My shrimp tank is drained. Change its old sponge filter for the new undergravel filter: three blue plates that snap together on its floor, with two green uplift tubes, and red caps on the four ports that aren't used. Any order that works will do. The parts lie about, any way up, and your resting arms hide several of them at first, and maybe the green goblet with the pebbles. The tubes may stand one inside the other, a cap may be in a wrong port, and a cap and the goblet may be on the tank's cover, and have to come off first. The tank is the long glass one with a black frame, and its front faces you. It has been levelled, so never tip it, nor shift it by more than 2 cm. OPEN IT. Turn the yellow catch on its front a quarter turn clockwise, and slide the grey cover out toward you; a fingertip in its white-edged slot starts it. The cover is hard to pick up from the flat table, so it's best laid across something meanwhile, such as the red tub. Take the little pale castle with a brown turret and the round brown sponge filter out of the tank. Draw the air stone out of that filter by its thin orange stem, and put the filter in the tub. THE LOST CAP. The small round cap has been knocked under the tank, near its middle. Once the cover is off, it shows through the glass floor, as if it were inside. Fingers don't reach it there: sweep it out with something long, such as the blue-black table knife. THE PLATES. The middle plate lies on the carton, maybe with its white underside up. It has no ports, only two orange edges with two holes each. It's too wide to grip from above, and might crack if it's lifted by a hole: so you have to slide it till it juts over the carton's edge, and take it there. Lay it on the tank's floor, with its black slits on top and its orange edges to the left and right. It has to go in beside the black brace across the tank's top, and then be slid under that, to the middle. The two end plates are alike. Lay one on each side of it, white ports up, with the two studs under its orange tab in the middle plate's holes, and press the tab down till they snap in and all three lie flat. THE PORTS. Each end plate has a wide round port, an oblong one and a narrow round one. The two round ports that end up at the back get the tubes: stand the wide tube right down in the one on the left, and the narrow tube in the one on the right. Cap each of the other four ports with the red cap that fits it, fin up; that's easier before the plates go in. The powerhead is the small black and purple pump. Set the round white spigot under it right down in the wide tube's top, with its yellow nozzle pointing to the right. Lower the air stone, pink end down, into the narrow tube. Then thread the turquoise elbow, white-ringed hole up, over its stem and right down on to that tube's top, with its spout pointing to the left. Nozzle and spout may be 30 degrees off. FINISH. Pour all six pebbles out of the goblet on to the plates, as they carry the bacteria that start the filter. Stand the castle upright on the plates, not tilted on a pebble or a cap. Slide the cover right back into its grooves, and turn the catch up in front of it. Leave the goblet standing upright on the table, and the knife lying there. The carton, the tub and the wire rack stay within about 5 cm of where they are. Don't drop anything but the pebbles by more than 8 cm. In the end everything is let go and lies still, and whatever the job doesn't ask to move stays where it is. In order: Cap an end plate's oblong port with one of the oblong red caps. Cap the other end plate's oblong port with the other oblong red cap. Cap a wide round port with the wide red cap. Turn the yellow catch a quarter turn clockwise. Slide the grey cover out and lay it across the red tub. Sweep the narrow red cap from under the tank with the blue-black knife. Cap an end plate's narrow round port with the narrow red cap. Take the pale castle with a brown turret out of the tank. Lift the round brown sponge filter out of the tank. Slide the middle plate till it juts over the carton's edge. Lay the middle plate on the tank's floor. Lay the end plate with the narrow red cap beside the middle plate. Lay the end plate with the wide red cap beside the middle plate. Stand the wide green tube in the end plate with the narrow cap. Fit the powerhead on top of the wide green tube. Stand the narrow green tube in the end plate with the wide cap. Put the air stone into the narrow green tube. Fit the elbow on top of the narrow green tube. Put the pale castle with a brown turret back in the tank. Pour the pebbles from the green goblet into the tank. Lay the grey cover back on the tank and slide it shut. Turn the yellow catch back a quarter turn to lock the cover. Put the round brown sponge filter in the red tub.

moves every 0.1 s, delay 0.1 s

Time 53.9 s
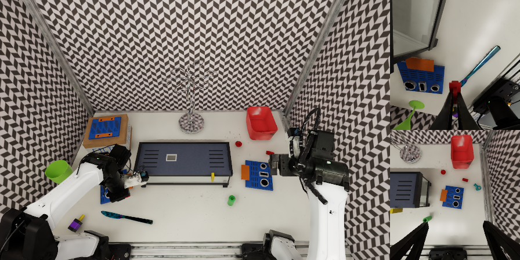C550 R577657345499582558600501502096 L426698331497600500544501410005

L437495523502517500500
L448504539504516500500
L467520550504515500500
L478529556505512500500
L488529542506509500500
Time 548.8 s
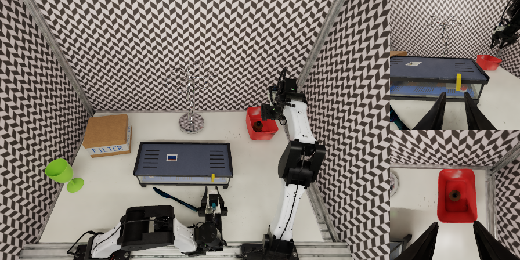C550 R586678420497586551600500505062 L514686335497501600600496503030

hold
hold
hold
hold
hold
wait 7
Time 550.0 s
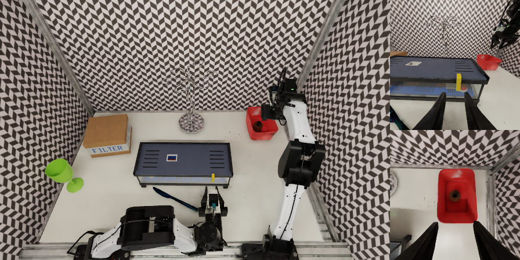C550 R586679420497586551600500505062 L514686335497501600600496503030

done
